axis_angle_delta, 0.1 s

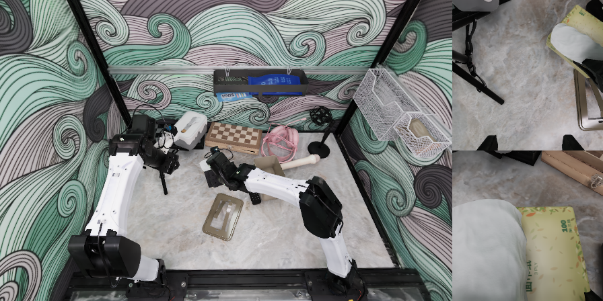R 387 102 127, 65 27 -71, 40 -92 1, 79. L 328 266 271, 44 -21 -87, -41 -91 1, 52. Camera -137 75 878, 65 -1 -76, -1 -100 0

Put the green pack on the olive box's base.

right position: -5.9 -1.8 1.7; rotation: 0.07 -0.12 -0.99 22.0; gripper: 6.8
left rotation: 0.62 0.24 0.75 0.1; gripper: 5.1
